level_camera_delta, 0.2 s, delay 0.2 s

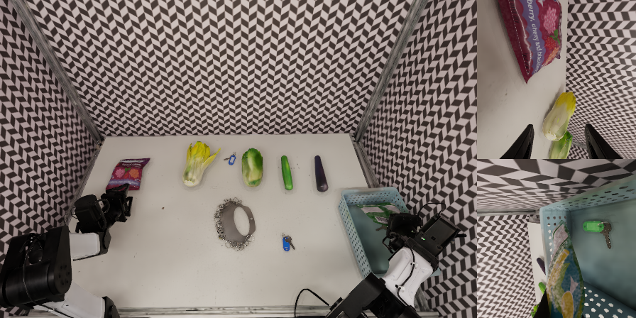R 454 740 377, 19 57 80, -2 81 -58, 10. L -390 795 506, 17 34 92, 2 -94 35, 54. Camera 883, -1 77 64, 100 1 0

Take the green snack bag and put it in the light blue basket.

R503540498498500501497 L460513517500495504501
